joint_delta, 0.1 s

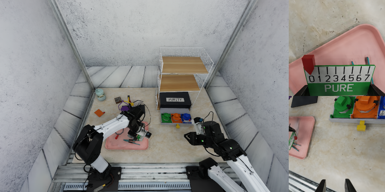R joints 21 34 44 -60 -13 23, 161 -202 185, 51 44 -74, 17 -90 -41, 26. L joints -37 91 61 -50 13 83, 226 93 73, 0 -28 -96, -86 49 -14, 75. Camera -135 56 890, 66 0 -75, -1 -100 0

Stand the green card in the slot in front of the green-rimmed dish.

R695459406699607724501 L430422445725571248494
